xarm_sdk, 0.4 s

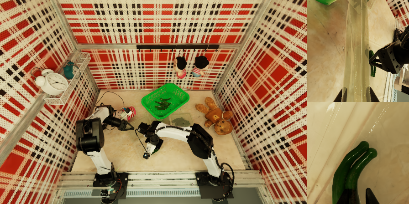R 187 45 28, -7 -2 -100, 49 87 -5, 23. L 286 199 119, -8 -85 -53, -63 -37 68, 26. Camera -118 59 880, 64 -1 -77, -1 -100 1
right.set_servo_cartesian([187.0, 44.9, 28.2, -177.1, -3.1, 150.7])
right.set_gripper_position(206)
left.set_servo_cartesian([286.4, 198.5, 118.9, 127.8, -30.5, -26.7])
left.set_gripper_position(237)

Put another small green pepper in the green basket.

right.set_servo_cartesian([187.6, 38.1, 11.8, -174.6, -2.2, 151.4])
right.set_gripper_position(131)
left.set_servo_cartesian([286.7, 198.6, 119.0, 127.8, -30.6, -26.7])
left.set_gripper_position(236)
